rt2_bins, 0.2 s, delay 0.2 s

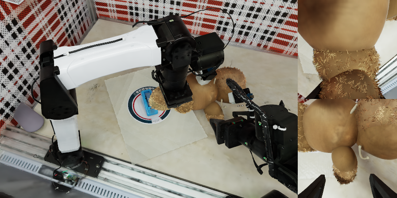R 205 -135 178, 65 47 -59, 57 -82 -3, 73. L 213 29 214, 18 -1 -98, -81 -58 -14, 58. Camera -125 -3 708, 52 16 -84, 29 -96 0

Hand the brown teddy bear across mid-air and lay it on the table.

0 130 130 121 125 131 129 51 128 128 128 128 128 128 205
